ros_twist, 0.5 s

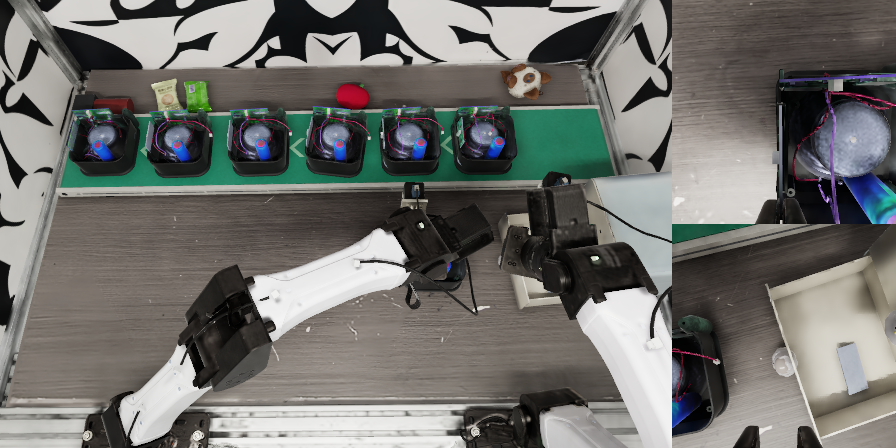R 258 -300 155, 45 -12 -88, -24 -97 0, 17. L 276 -125 85, 37 -2 -93, -5 -100 0, 1. Camera -17 -20 881, 41 2 -91, -1 -100 -2

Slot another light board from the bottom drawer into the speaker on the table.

right_twist: {linear: {x: 0.000, y: 0.000, z: 0.000}, angular: {x: 0.00, y: 0.00, z: 0.00}}
right_gripper: {position: 0.017}
left_twist: {linear: {x: 0.000, y: -0.001, z: -0.012}, angular: {x: 0.00, y: 0.00, z: 0.00}}
left_gripper: {position: 0.000}
